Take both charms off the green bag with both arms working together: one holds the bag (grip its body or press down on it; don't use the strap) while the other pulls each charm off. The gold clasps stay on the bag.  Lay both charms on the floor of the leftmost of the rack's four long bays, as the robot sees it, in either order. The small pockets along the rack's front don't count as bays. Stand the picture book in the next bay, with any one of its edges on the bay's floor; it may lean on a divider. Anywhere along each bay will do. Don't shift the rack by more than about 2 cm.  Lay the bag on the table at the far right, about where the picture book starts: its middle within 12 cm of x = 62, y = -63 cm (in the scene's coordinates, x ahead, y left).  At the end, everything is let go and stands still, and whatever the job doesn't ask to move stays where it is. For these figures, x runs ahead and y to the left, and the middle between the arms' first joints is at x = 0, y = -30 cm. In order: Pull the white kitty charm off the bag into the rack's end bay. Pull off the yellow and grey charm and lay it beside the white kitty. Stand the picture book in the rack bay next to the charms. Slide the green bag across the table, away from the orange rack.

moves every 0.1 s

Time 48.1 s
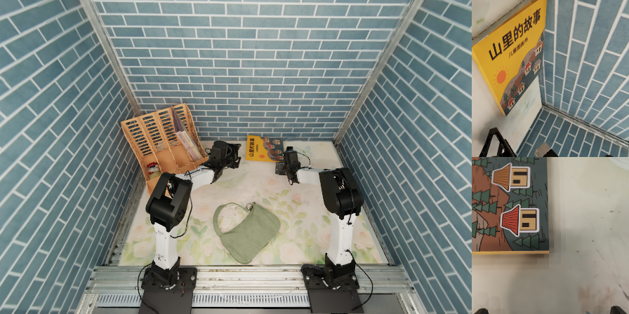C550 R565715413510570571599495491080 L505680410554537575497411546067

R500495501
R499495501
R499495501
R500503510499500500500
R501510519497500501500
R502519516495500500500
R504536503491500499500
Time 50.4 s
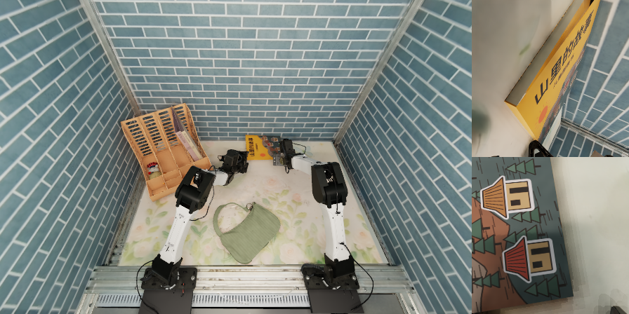C550 R565720429511577563599493490080 L517709423554538575499411546067

R508535495491501501500 L501507503
R509534495492502501500 L501507503
R510534498494503502500 L502508504
R511534501495503502500 L501510503
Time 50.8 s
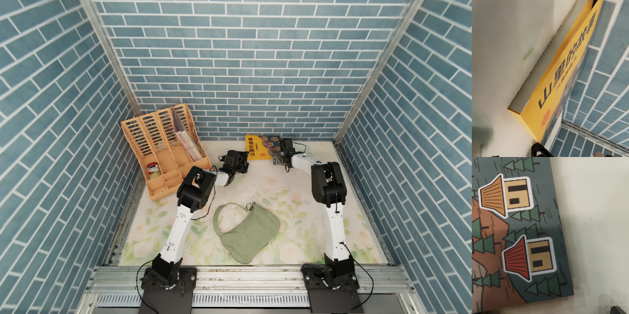C550 R565720429511578561599493491080 L518710424554537576498411545067

R512533502496504502500 L501510502
R511533502496504502500 L500507501
R511533502497504502500 L500504501
R511533502497504502500 L499502501
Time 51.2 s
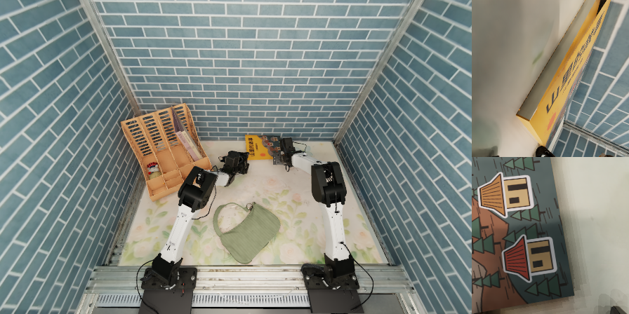C550 R565720430511579560599494491080 L518712424554537575499411545067

R512533502498504502500 L499502500
R511533502498504502500 L499503500
R511533502498504501500 L499503500
R511533502498504501500 L499504500
R511533502498504501500 L499503500
R511533502498504501500 L499503500
R511533502498504501500 L499504500
R511533502498504501500 L499504500
R511533502498504501500 L499504500
R511533502498504501500 L499504499
R511533502498504501500 L499504499
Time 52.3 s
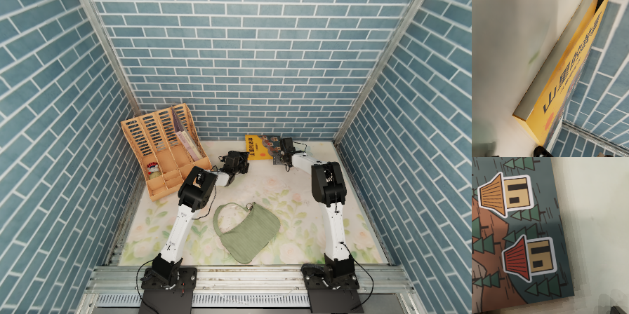C550 R565720430510579560599494491080 L518712425554537576498411545067

R511533502498504501500 L499504499
R512533502498504501500 L499504499
R511533502498504501500 L499504499
R511533502498504501500 L499504499
R511533502498504501500 L499504499
R511533502498504501500 L499504499
R511533502498504501500 L499503499
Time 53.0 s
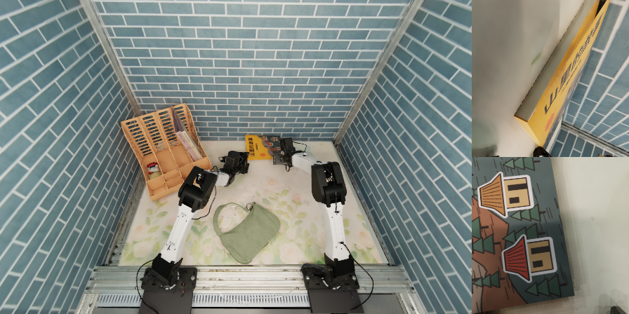C550 R565720430510579560599494491080 L518712425554537576497411545067

R511533502498504501500 L499503499
R511533502498504501500 L499502499
R511533502498504501500
R511533502498504501500 L499502499
R513523509502505502500 L499502499
R514514516507506503500 L499502499
R515503523511507504500 L499502499
R517493531516508505500 L499502499
R518483538521509506500 L499502499
R519473545525510506500 L499502499
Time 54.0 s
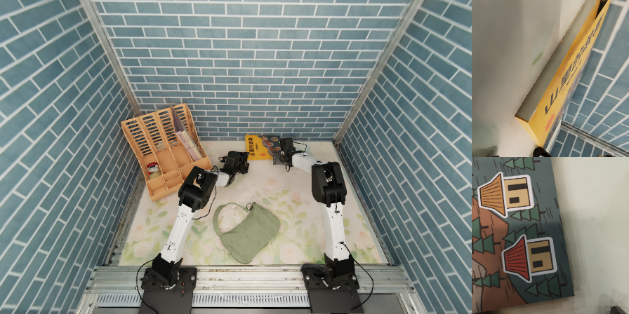C550 R565720430510579560599494491080 L518712425554537576497411546067

R520462553530511507500 L499502499
R522452560535513508500
R522442565538513510500
R522432571542513512500
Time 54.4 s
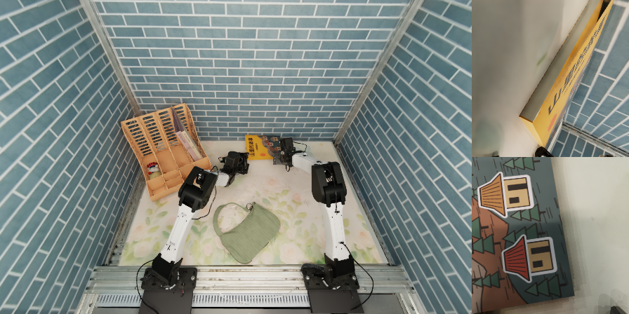C550 R565720430510579560599494491080 L518713424554537576497411546067

R521423573545513516500
R519413576548512519500
R519404579550512521500
R518394582553513523500
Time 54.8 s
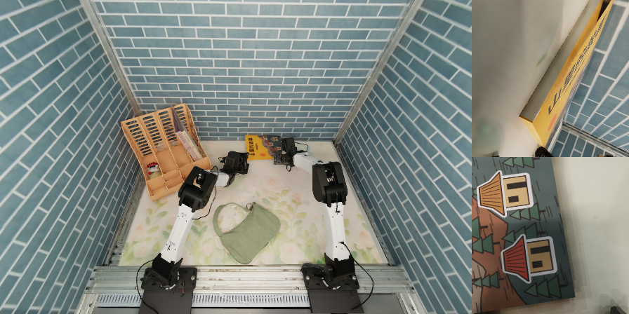C550 R565721430505580559600500492080 L518713424554537576497411546067

R521396581552513525500
R524399579550513527500
R527403577548513531500
R529408576546513534500
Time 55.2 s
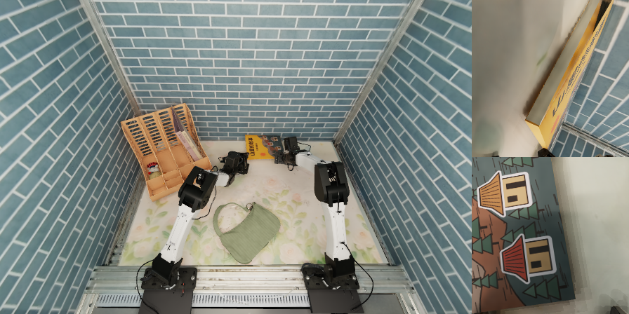C550 R565719430497581558599509492080 L518713424554537576497411546067

R532417573543515534500
R535427571539517534500
R537432569538518530500
R538438568536520526500
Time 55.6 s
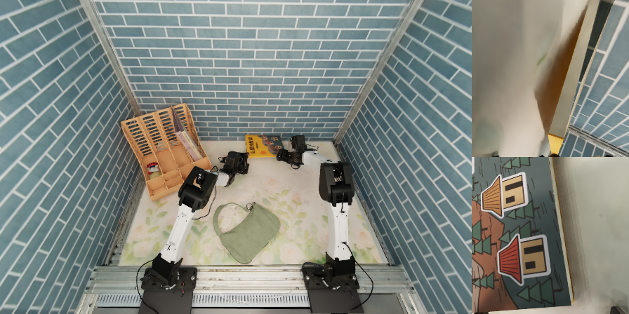C550 R565717430479580557595531491080 L518713424554537576497411546067

R539441568536520519500
R539442568536521514500
R540443568536521510500
R540444568536521507500
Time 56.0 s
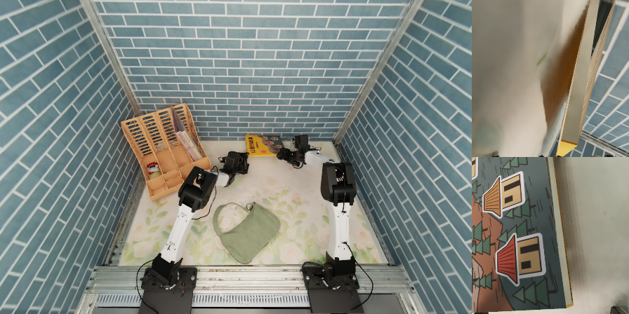C550 R565716430472578556591540489080 L518713424554537576497411546067

R540445568536521506500
R541445568536521505500
R541445568536521504500
R541445568536521504500
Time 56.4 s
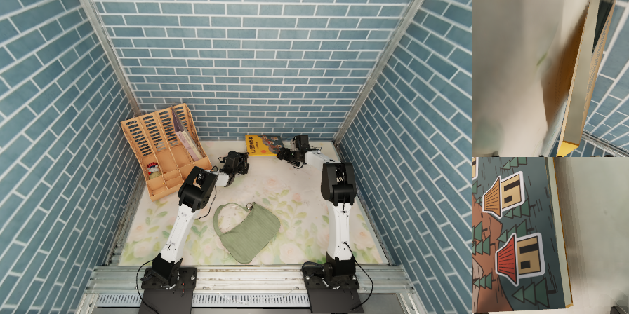C550 R565716430471578556590541489080 L518713424554537576497411546067

R541445568536521504500 L506500508
R541445568536521504500 L511500517
R541445568536521504500 L516499525
R541445568536521503500 L519500528
R541445568536521503500 L519501527
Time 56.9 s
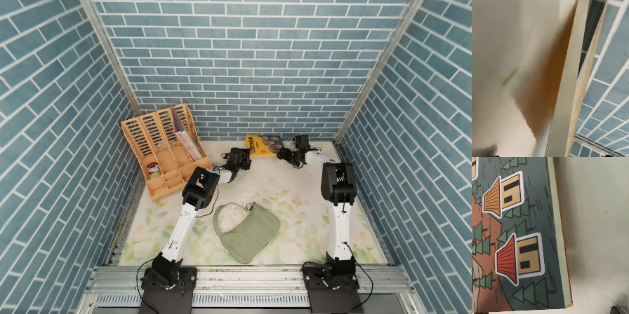C550 R565715430471578556590542488080 L522712433554535577496410544067

R541445568536521503500 L520503526
R541445568536521503500 L517506520497500502500
R541445568536521503500 L514508515496500502500
R541445568536521503500 L508505507496500502484
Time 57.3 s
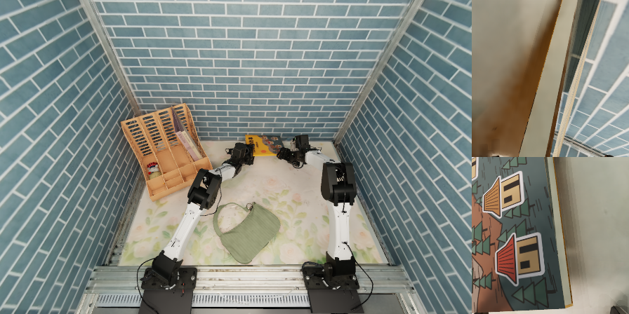C550 R565715430471578556590542488079 L527712440554534577496410543063

R541445568536521503500 L505499503496500502484
R541445568536521503500 L503492500497500502473
R541445568536521503500 L503485501498500501481
R536453558532518502500 L503482501500500500478
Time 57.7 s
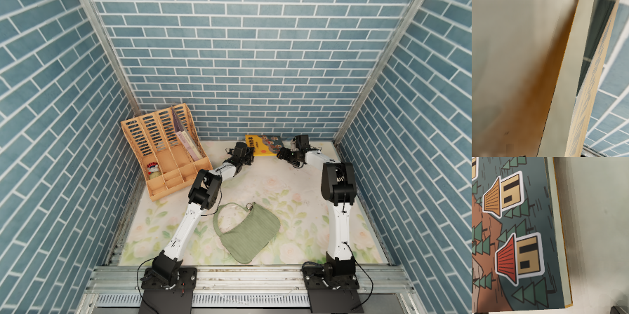C550 R565715430471578556590542488079 L527713440554539575498412547033

R531460548527516501500 L503477502501500499487
R524471533520512500500 L503473503503500498485
R517484516513507499500 L503472503502500497488
R511496500505503498500 L503474502501500497478
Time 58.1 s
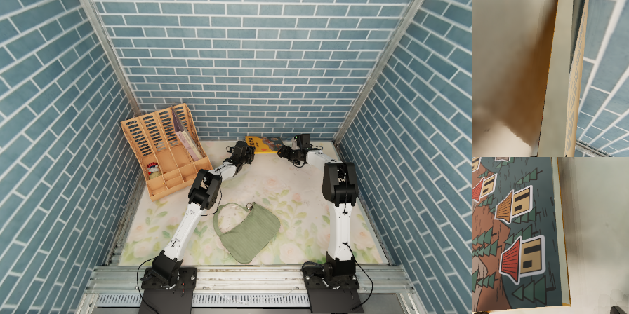C550 R565711432471574561589544489079 L528710441554536577499410543017

R504514482496499497500 L502481500498499498482
R513511463492499496500 L499482494495499499487
R521496450493499495500 L498474491495500499487
R532470442496500488500 L495458482496500498487
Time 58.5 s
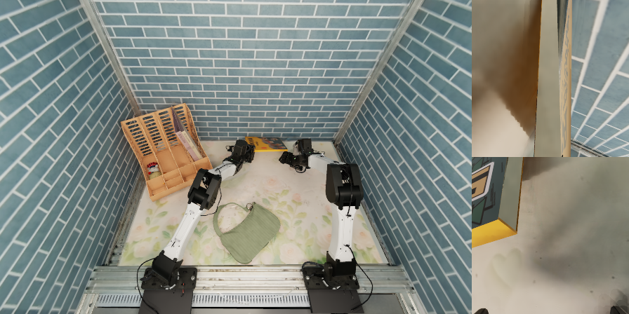C550 R568714420474579555591539487079 L527707440553536577498410543014

R539451443500501481500 L493445475497500498490
R538452446501501478500 L492430467500501497490
R535465445498501477500 L493418463504502495490
R529486454495501481500 L495407461507502494490
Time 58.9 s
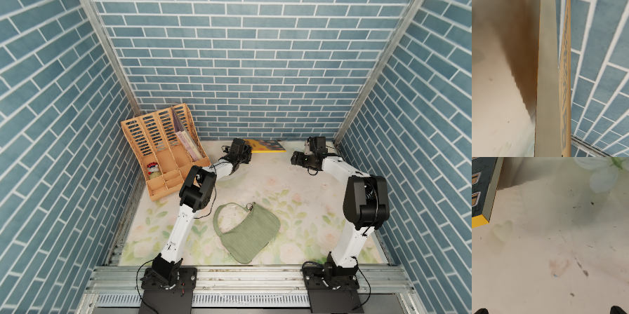C550 R578694406491579561597521487079 L522700430551543575500414550014

R523500462492501485500 L498394462511502492490
R516509475493501490500 L500385469515502490490
R510513483494500495500 L499380474518501488490
R507512488495500497500 L499391482518501487490
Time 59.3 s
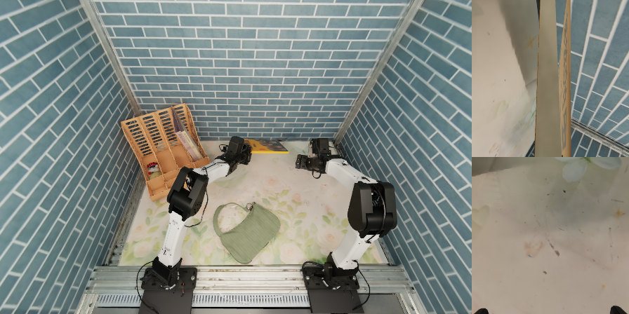C550 R582693400499581558598511486079 L520684418553543574501413550014

R505510491496500499500 L498406487516500488490
R503509493497500500500 L500426494514500490490
R503508493497500500500 L502440497512500491490
R503508493 L503445499511500491490
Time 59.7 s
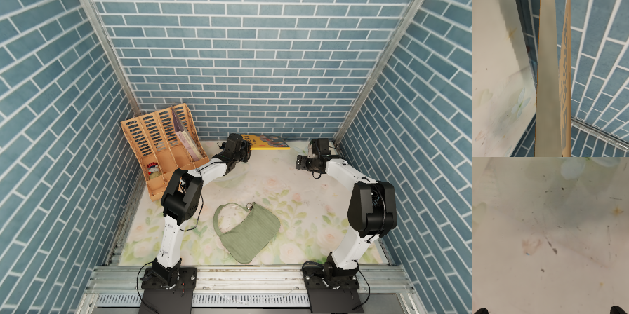C550 R582694400500582558599510487079 L519678416553540575499412547014

R503508493497501500500 L503444499511500491490
R503508493 L504442500512500491490
R503508494 L504441500513500491490
R503508494 L504440500513500491490
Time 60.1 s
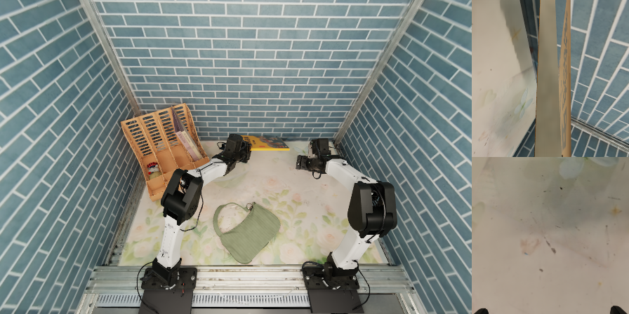C550 R583694400500582558599509486079 L519678416553541575500412548014

R503508494 L504440500513500490490
R503508494 L504440500513500490490
R503508494 L504440500513500490490
R503507494 L504439500513500490490
R502507494 L504438501513500490490
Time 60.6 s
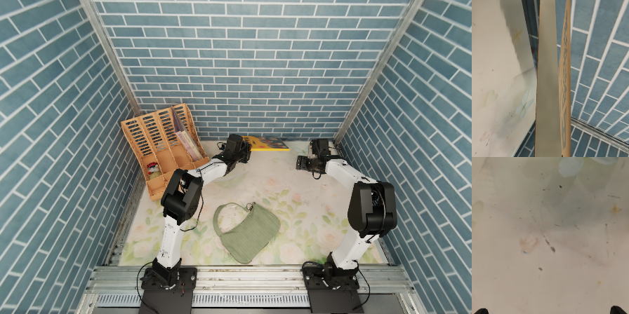C550 R583694399501582557599509486079 L519679416553541574500412548014

R501506495 L504438501513500490490
R501505496 L505438501513501490490
R501504497 L505438501513501490490
R501504497 L504438501513500490490
R501503497 L504438501513500490490
R501503497 L504438501513500490490
R501503497 L504438501513500490490
R501503497 L505438501513501490490
R501503497 L504438501513501490490
R501503498 L504438501513500490490
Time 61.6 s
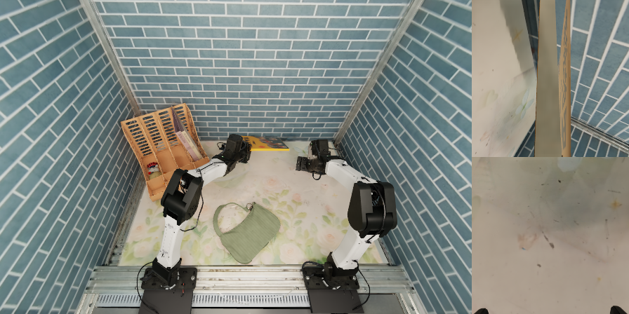C550 R583695399501583556599509486079 L519679416553541574500412548014

R501502499 L504438501513500490490
L504438501513500490490
L505437501513501490490
L505438501513501490490
L495435491515502495490
L485432482517503501490
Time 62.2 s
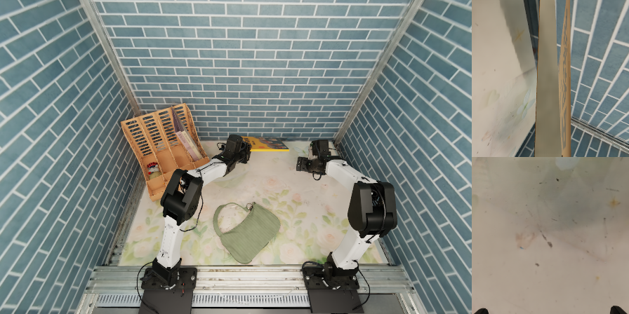C550 R583695398501583556599509486079 L518680414552542574502413549014

L469426466519505509490
L458417457523507516490
L449412451525508521490
L443416450526508524490
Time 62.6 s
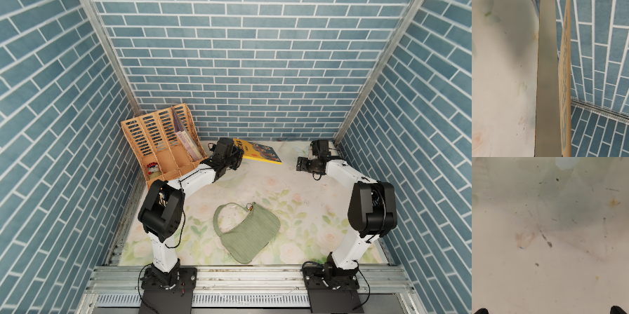C550 R583695398501583556599509486079 L506671398549548573524412542014

L441426450525509527490
L440439448523509530490
L440448447521508533490
L440453446519508534490
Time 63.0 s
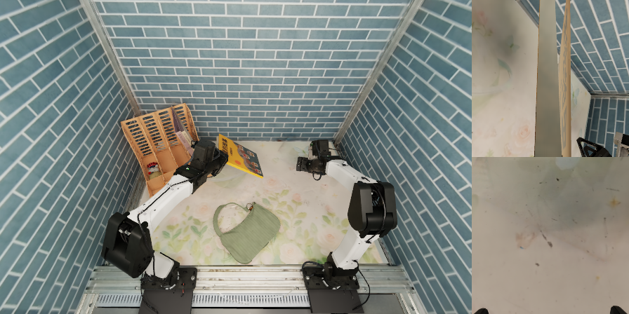C550 R583695398501583556599509486079 L487660380541552575553419526014

L439455449517505535490
L438457452515503535490
L438462459512499536490
L438467464508495536490
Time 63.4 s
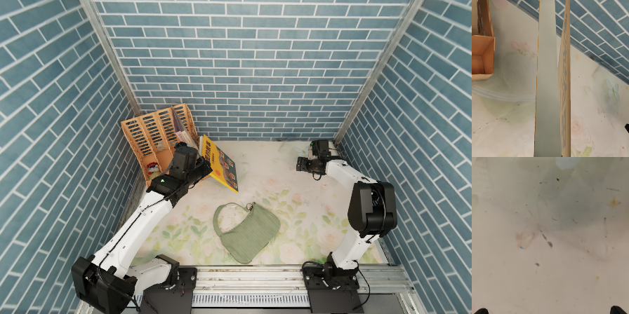C550 R583695398501583556599509486079 L469654365526558577579441518014

L439468471506490536490
L439463475506487535490
L437459479507485534490
L435457481507484534490
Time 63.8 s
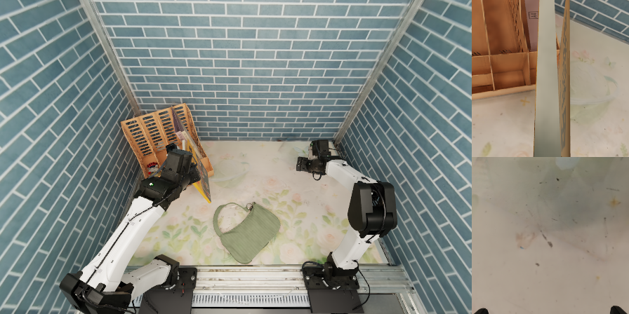C550 R583695398501583556599509486079 L453652357497566575593473527014

R491500489499496499500 L433458500507482529490
R481500479498493497500 L431460518508480525490
R465500462496486494500 L437463539509481518490
R451496452496481492500 L448466551509485512490
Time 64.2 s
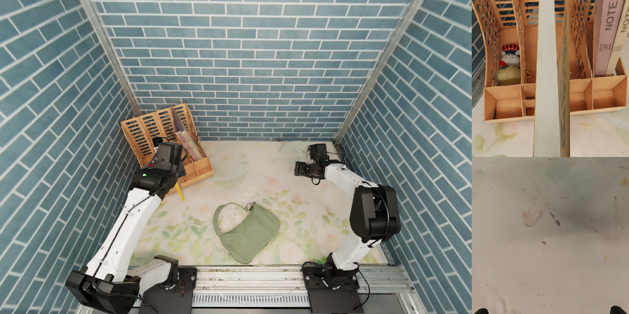C550 R578697390498585553599507492079 L434650362469566569590497543014

R444496442495477490500 L460464558511490506490
R445499438494477488500 L465459561515493503490
R449502436493477487500 L468460559515497502490
R450504435492478486500 L470460559515499501490
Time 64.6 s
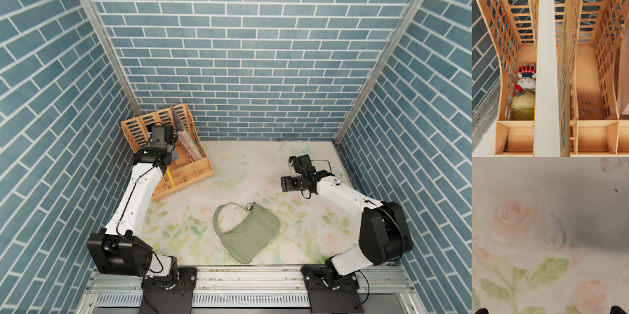C550 R560696373492587549599501515079 L423651377461565565586501550014

R452505434491478486500 L470458559515501501490
R454505434492479486500 L471457560516502501490
R455505433492480486500 L472463557516502501490
R457506433492481485500 L472470555516502501490
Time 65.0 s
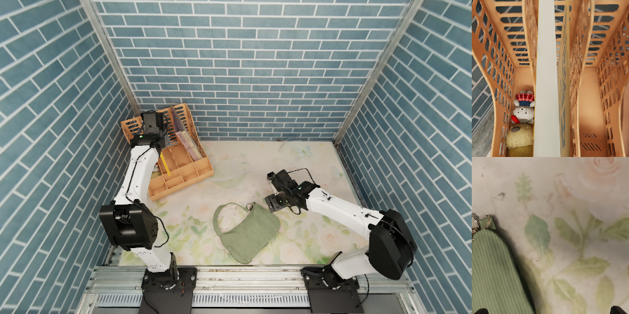C550 R538697348489591539589491545079 L412652396462565566586499551014

R457505434492482485500 L478486542516502499490
R457503437493483485500 L482498532517502498490
R455502441494483486505 L488507520518502497490
R454503441494483485505 L493521514515502496490
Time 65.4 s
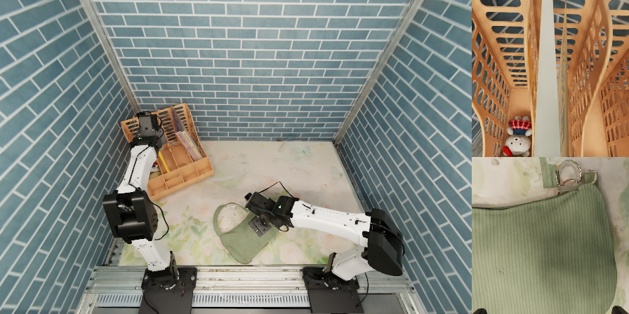C550 R521698326491595530573486566083 L405657405461557572585493552014

R456508444494486486500 L498531507510503494490
R457511449496488487500 L503542503504504492490
R462518459497493490500 L507545499498505492490
R464523467499497492500 L512547496494505491490
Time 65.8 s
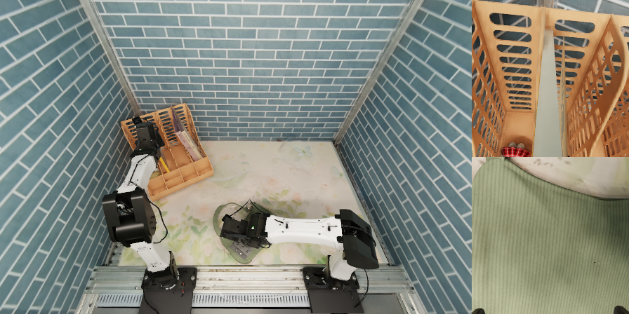C550 R505701309494597524561484578084 L400660408459544580585487551014

R472522478500500494500 L515552492489505490490
R476519484501502496500 L516557490486505489490
R487511492501502497500 L517564486482506489490
R493505498502501498500 L518573483479506488490
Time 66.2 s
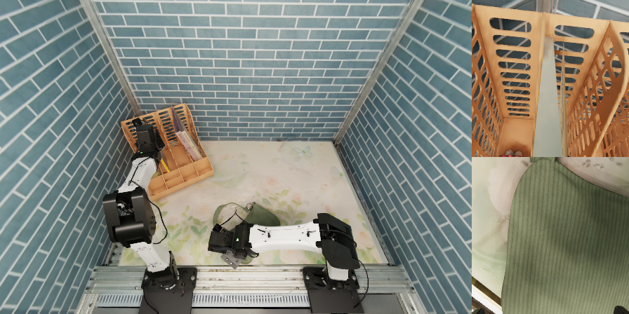C550 R499707303497597523561483578084 L399660409459540582585485550014

R498502500502501497500 L519580481476506487490
R498501500502500497500 L520586478472505486490
R498501501502500497500 L520586478471505486490
R499502500502499497500 L520586478471505486490
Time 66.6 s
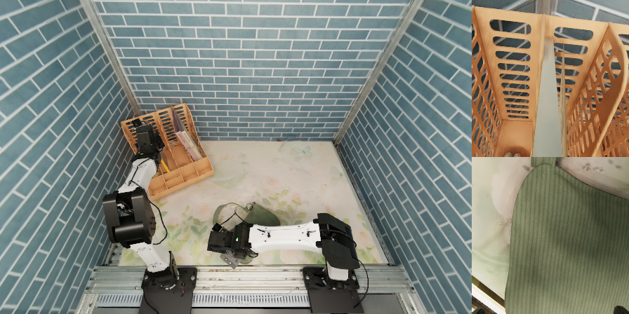C550 R498706303496597523562484577084 L399660409459539582585485550014

R500503500502499497500 L520586478471505486490
R500503500502499496500 L520586478471505486490
R501503500502499496500 L520586478471505486490
R501503500502499496500 L520586478471505486490
R500503500502499496500 L520586478471505486490
R500504500502499496500 L520586478471505486490
R500503500502499496500 L520586478471505486490
R500503500502499497500 L520586478471505486490
R500504500502499496500 L520586478471505486490
R500503500502499496500 L520586478471505486490
R501503500502499496500 L520586478471505486490
R500503500502499496500 L520586478471505486490
R500503500502499496500 L520586478471505486490
R500503500502499496500 L520586478471505486490
R500503500502499497500 L520586478471505486490
R500503500502499497500 L520586478471505486490
R500503500502499497500 L520586478471505486490
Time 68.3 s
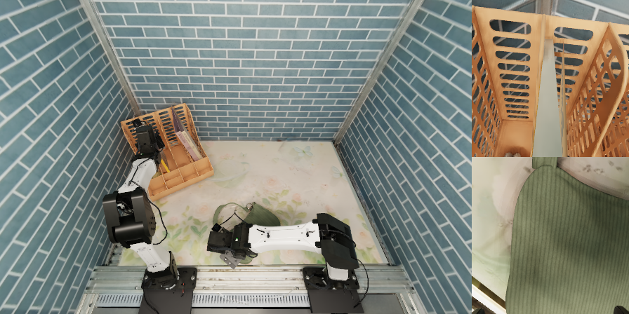C550 R498706303496597524562483577084 L399660409459539582585485550014

R501503500501499497500 L520586478471505486490
R500503500501499497500 L520586478471505486490
R501503500501499497500 L520586478471505486490
R500503500501499497500 L520586478471505486490
R501502500501499497500 L520586478471505486490
R501502500501499497500 L520586478471505486490
R501502500501499497500 L518574480475505488490
R501502500501499497500 L516562482479504489490
R501502500501499497500 L514547485484503491490
R501502500 L512533488489502493490
R502502500 L509519490494502495490
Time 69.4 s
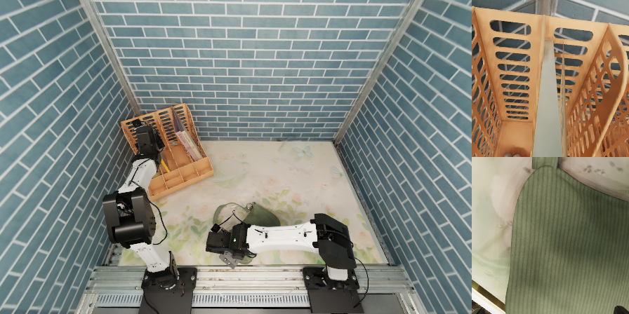C550 R497707303498597524561482577084 L399660409459538583585484550014

L507504493498501497490
L505492495502500499490
L503478498507499501490
L503470498511499503490
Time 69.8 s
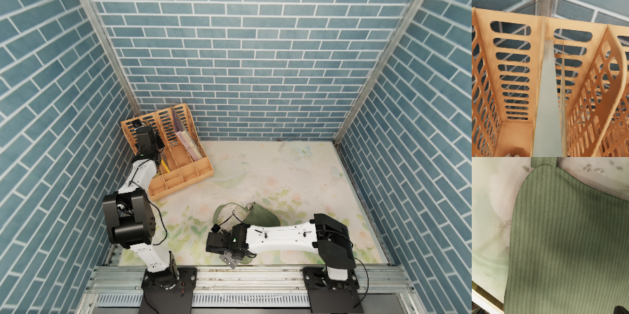C550 R498707303498597525561481577084 L399660409459537583585484550014

L503463498515499504490
L505461496518498505490
L506459494520498506490
L507459493522498507490
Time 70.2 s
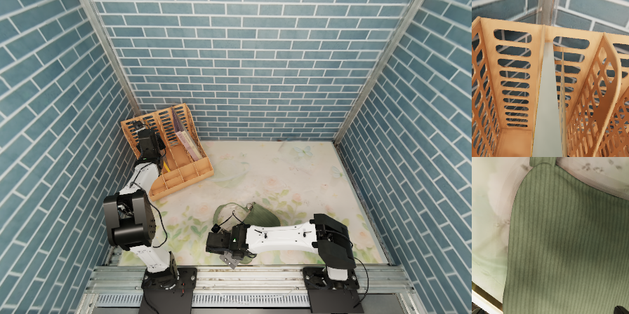C550 R498707303499597525561481577084 L400659408456530585585484550014

L508460492523498508490
L509465492523498508490
L508461491526497509490
L507456492527497508490
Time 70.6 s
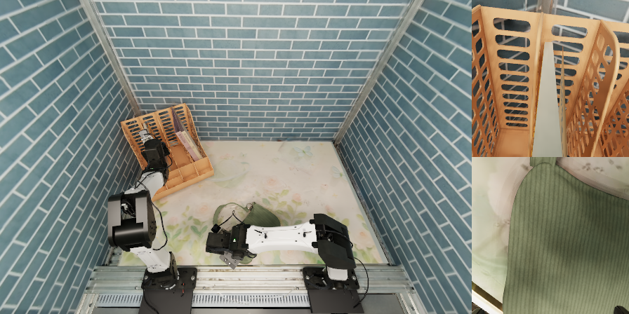C550 R498707303499597525561481577084 L403666406454523586586486549014

L506453493527497508490
L503447496525498506490
L500445498523498505490
L499446499520499504490
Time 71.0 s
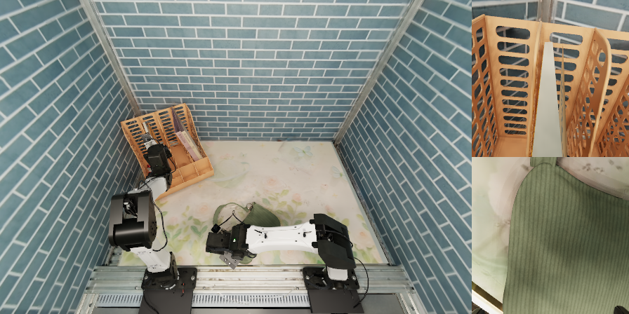C550 R498707303499597525561481577084 L404666405453515587586485549014

L499451499518499503490
L500455499516499503490
L500457499515499503490
L500458499515499503490
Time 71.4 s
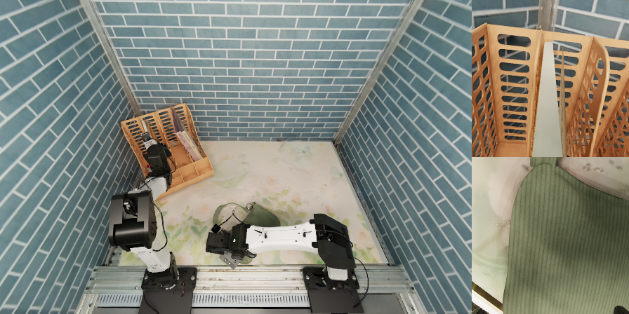C550 R498707303499597525561481577084 L404664405452512587586485549014

L500458499515499502490
L500458499515500502490
L500459499515500502490
L501459499515500502490
L500459499515500502490
L501459499515500502490
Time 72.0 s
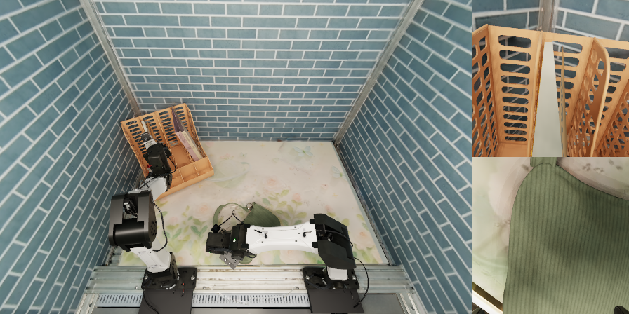C550 R498707303499597525561481577084 L404664405452512587586485549014

L500459499515500502490
L500459499515500502490
L500459499515500502490
L500459499514500502490
L500459499514500502490
L500459499514500502490
L500459499514500502490
L501459499514500502490
L500459499514500502490
L500460499514500502490
L500461499514500502490
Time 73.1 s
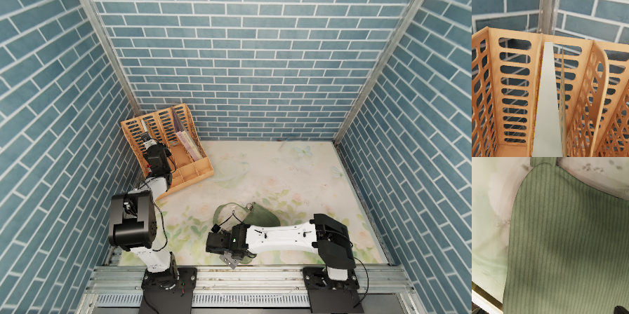C550 R498707303499597525561481577084 L404663405452511587586484549014

L500461499513500502490
L500462499513500502490
L501463499513500502490
L501463499513500502490
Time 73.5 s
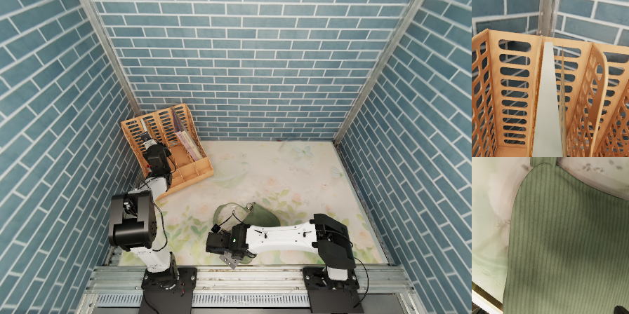C550 R498707303499597525561481577084 L404663405452510587586484549014

L500474500514500502490
L499485501515499502490
L499497502515499503490
L498506502513499503490
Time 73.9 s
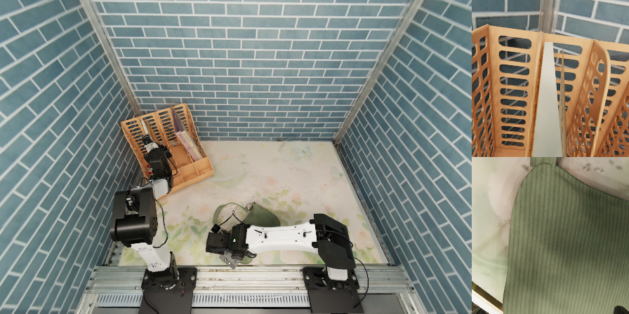C550 R498707303499597525561481577084 L404665405452507587586483549014

L499501501512499503490
L499489500512500502490
L499479500513499502490
L499477501513500502490
